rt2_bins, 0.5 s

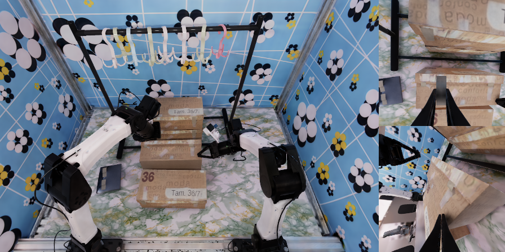R 335 -93 137, -5 92 -40, 46 -33 -82, 0. L 390 111 197, 40 -7 -91, 8 -99 11, 17. Camera -118 -51 879, 64 1 -77, 0 -100 -1

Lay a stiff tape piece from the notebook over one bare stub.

0 128 128 128 128 128 128 255 130 80 128 127 125 127 221
